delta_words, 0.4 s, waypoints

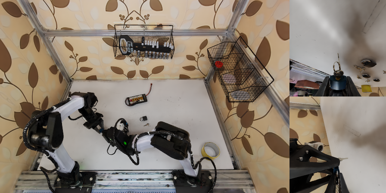R -240 800 383, -73 42 55, 34 91 -24, 3. L -265 803 399, 33 91 -26, 57 3 82, 24. Camera 892, -1 78 63, 100 1 0

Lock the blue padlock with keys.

R left 9 down 2 away 4 tipaway 3 ccw 3 close 3 L right 10 up 6 near 7 tipnear 1 tipright 2 close 23
